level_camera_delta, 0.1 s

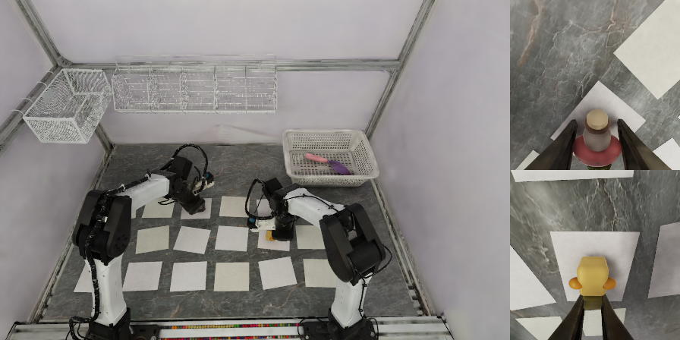R 97 857 404, 1 100 0, 9 0 100, 20. L -209 862 534, 27 93 24, 67 0 -74, 55. Camera 883, 1 78 63, 100 -1 0

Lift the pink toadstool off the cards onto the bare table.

R498475500499500501489 L500500500500500500459
